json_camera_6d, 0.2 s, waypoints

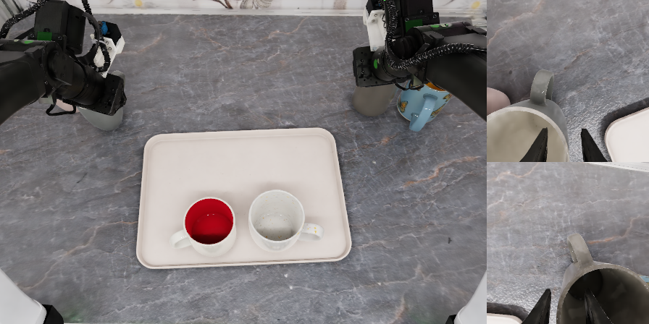R 236 -175 759, -5 -10 99, 99 -14 4, 33. L -246 -121 754, 15 4 99, 95 28 -16, 33. Camera 714, -1 -44 -90
{"right": {"position": [0.236, -0.175, 0.759], "rotation": [-0.133, -0.985, -0.109, 0.990, -0.138, 0.040], "gripper": 0.033}, "left": {"position": [-0.246, -0.121, 0.754], "rotation": [0.279, -0.960, -0.007, 0.948, 0.277, -0.157], "gripper": 0.033}}

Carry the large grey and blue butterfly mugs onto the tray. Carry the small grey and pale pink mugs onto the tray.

{"right": {"position": [0.235, -0.178, 0.727], "rotation": [-0.131, -0.985, -0.109, 0.989, -0.138, 0.056], "gripper": 0.033}, "left": {"position": [-0.250, -0.126, 0.719], "rotation": [0.279, -0.960, -0.015, 0.947, 0.278, -0.164], "gripper": 0.033}}
